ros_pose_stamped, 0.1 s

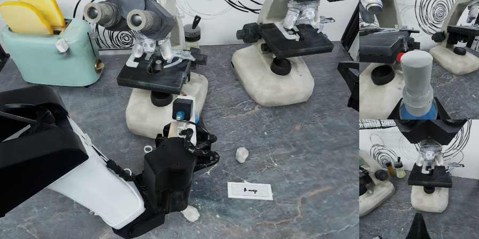R 342 -310 225, 92 30 -23, 30 -95 -5, 0. L 323 -29 112, 97 -24 -8, -24 -97 4, 34. Camera -59 3 553, 66 -1 -75, -4 -100 -2
right_pose: {position: {x: 0.3420, y: -0.3101, z: 0.2248}, orientation: {x: -0.779, y: -0.102, z: -0.608, w: 0.114}}
right_gripper: {position: 0.0000}
left_pose: {position: {x: 0.3233, y: -0.0285, z: 0.1120}, orientation: {x: 0.732, y: -0.076, z: 0.670, w: 0.098}}
left_gripper: {position: 0.0338}

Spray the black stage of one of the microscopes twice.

right_pose: {position: {x: 0.3454, y: -0.2994, z: 0.2367}, orientation: {x: -0.772, y: -0.188, z: -0.596, w: 0.119}}
right_gripper: {position: 0.0001}
left_pose: {position: {x: 0.3308, y: -0.0660, z: 0.1010}, orientation: {x: 0.737, y: -0.148, z: 0.648, w: 0.125}}
left_gripper: {position: 0.0000}
